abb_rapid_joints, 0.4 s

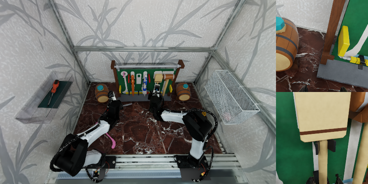R joints 41 109 61 48 56 1, 453 -89 223, 97 -24 -1, -24 -97 -1, 25. L joints -23 74 35 18 -30 -19, 382 226 181, 94 13 -33, 18 -97 14, 35. Camera -116 67 883, 64 -1 -77, -1 -100 1
T_ROB_R: MoveAbsJ [41.0,108.8,60.9,47.7,56.0,1.3], vmax, fine, tool0;
T_ROB_R: g_MoveTo 25.2;
T_ROB_L: MoveAbsJ [-23.0,74.1,35.0,18.4,-29.9,-19.3], vmax, fine, tool0;
T_ROB_L: g_MoveTo 35.5;

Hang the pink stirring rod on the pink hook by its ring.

T_ROB_R: MoveAbsJ [41.0,108.8,60.9,47.8,56.2,1.2], vmax, fine, tool0;
T_ROB_R: g_MoveTo 25.9;
T_ROB_L: MoveAbsJ [-16.4,66.7,42.9,-19.6,-22.5,-35.3], vmax, fine, tool0;
